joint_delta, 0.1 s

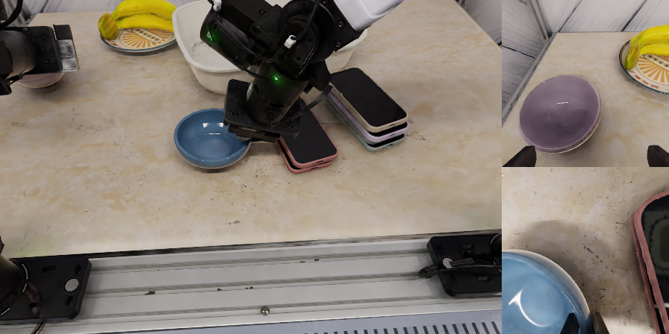R joints 58 102 56 -20 8 61, 227 6 37, 34 26 -91, -3 -96 -29, 8. L joints 3 85 25 33 -9 0, 383 352 110, 88 20 -44, 18 -98 -8, 87. Camera -155 14 410, 65 -2 -76, -5 -100 -2

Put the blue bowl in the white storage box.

R495452560392499494492
